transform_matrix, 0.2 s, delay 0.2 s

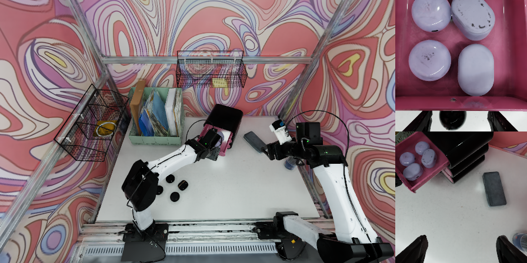R 276 -259 292, 63 26 -73, 38 -93 0, 72. L 348 -3 154, 54 -25 -81, -42 -91 0, 59. Camera -127 67 881, 64 -1 -77, -1 -100 0
right matrix: 0.677 0.380 0.630 0.276 0.276 -0.925 0.261 -0.259 0.682 -0.003 -0.731 0.292; gripper: 0.072
left matrix: 0.731 -0.423 0.536 0.348 -0.339 -0.906 -0.252 -0.003 0.592 0.003 -0.806 0.154; gripper: 0.059

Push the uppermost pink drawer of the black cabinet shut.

right matrix: 0.677 0.380 0.631 0.276 0.276 -0.925 0.261 -0.259 0.683 -0.003 -0.731 0.292; gripper: 0.073
left matrix: 0.668 -0.434 0.604 0.403 -0.318 -0.901 -0.295 -0.024 0.672 0.005 -0.740 0.158; gripper: 0.060
